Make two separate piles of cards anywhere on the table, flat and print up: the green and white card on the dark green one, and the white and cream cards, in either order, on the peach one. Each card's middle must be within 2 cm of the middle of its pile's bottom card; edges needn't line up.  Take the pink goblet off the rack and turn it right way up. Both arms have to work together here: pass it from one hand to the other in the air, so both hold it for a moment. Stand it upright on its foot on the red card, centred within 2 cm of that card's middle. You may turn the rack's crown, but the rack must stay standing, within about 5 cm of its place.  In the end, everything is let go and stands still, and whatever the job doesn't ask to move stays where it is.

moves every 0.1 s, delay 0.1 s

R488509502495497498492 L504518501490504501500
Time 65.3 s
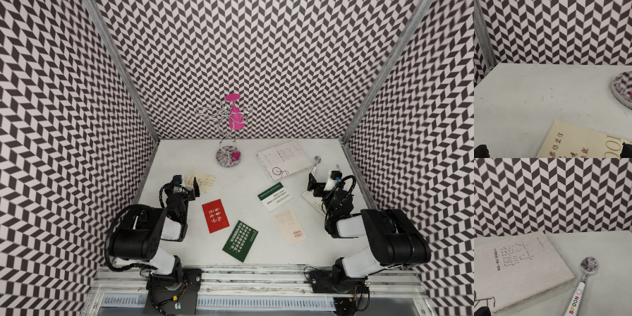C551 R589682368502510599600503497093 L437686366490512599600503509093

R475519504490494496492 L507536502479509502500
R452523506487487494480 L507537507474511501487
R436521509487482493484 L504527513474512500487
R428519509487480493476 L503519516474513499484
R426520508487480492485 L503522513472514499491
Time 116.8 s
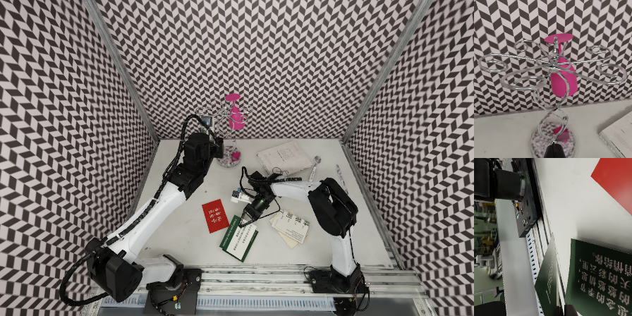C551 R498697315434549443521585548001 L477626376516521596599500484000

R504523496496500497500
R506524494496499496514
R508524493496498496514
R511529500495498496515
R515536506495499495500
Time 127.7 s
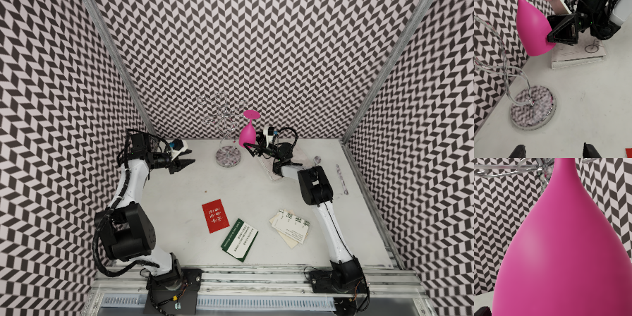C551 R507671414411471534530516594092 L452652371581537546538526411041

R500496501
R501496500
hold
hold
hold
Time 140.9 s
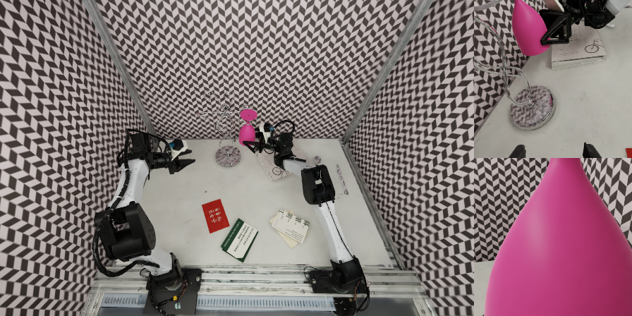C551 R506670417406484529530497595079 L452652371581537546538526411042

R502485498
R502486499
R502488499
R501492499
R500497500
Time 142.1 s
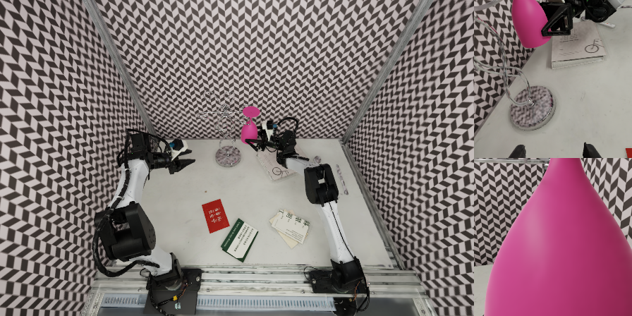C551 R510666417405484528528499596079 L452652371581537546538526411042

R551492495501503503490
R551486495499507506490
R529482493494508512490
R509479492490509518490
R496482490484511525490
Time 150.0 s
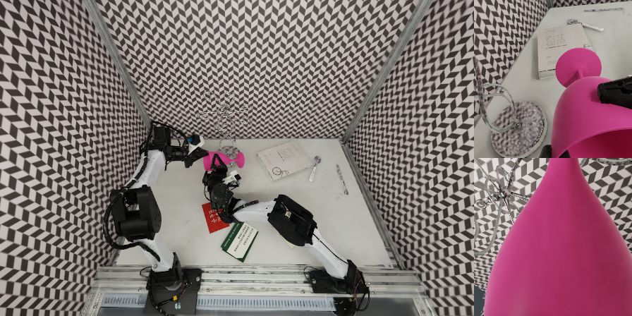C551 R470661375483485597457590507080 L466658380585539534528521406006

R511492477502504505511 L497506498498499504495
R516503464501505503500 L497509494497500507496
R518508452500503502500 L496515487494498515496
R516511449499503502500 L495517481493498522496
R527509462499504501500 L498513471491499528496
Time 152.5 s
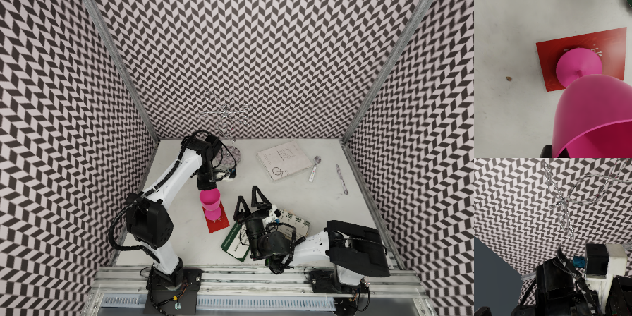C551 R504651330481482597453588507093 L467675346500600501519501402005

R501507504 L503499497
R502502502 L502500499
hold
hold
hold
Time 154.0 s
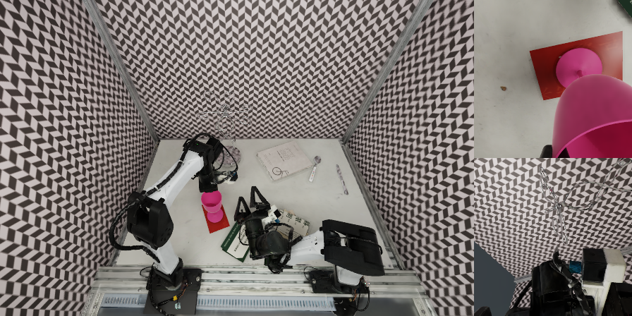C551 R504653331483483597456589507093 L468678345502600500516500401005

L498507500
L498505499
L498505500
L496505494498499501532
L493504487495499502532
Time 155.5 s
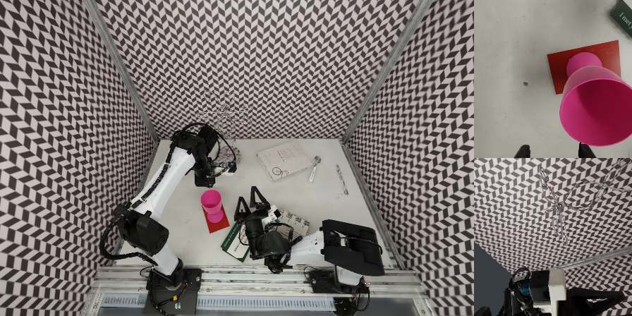C551 R505653331483483597456589507093 L469660345511598515515513402035

L497476502513498494500
L496484503510498495500
L497491505507498497500
L497495505505498498500
L498497505504498498500
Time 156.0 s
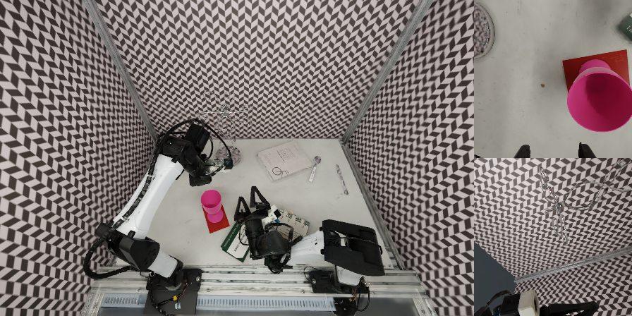C551 R505653331483483597456589507093 L469652344517595526516524404035

L498498505504498499500
L498498505504498499500
L498498505504498499500
L498498505503498499500
L498498504503498499500
L498499503
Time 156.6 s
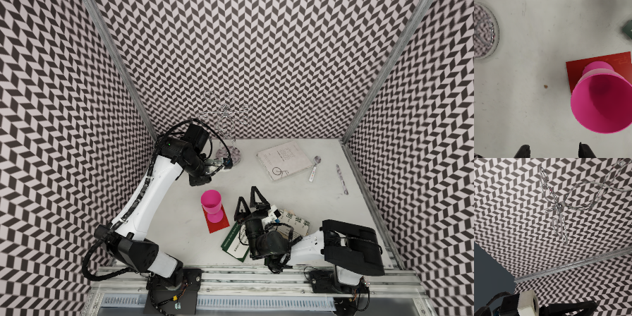C551 R505653331483483597456589507093 L469651345518594529517526405035

hold
hold
hold
hold
hold
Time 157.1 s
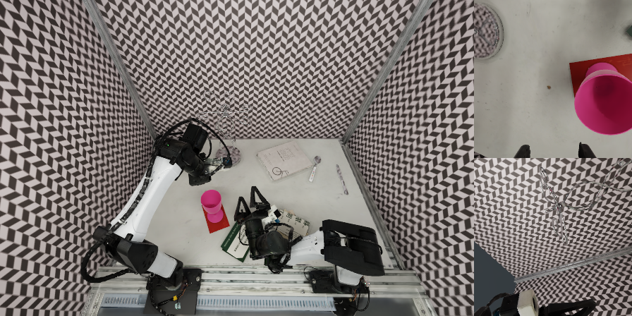C551 R505653331483483597456589507093 L469651346519593531517527405035

hold
hold
hold
hold
hold
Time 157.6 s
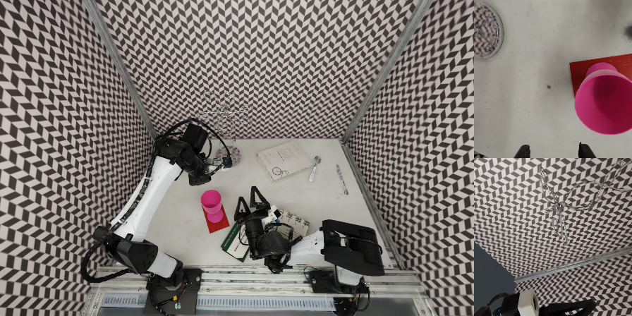C551 R505653331483483597456589507093 L469651346518593531518527406035

hold
hold
hold
hold
hold
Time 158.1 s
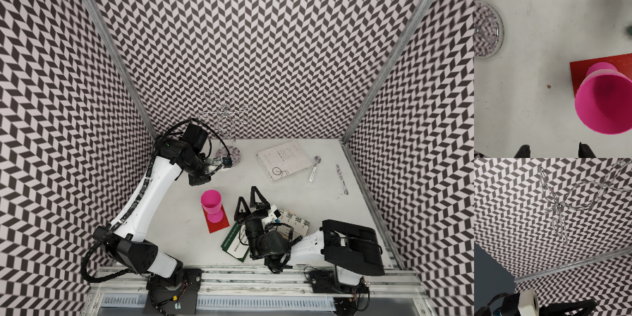C551 R505653331483483597456589507093 L468651346518593531518528406035

done
